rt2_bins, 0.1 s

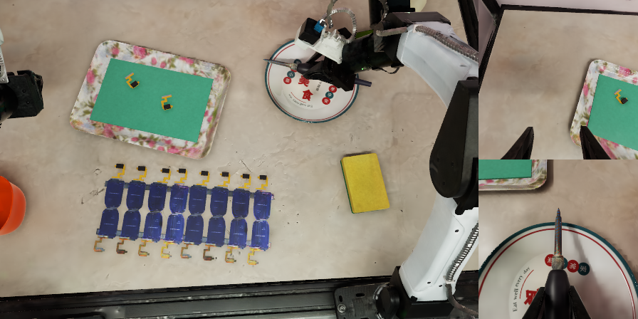R 460 -225 54, 24 62 -75, 93 -36 0, 23. L 435 300 144, 69 -1 -73, -1 -100 0, 50. Camera 92 -29 750, 27 -4 -96, -11 -99 2

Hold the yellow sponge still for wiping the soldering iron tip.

0 128 128 128 128 128 128 255 128 128 128 128 128 128 117
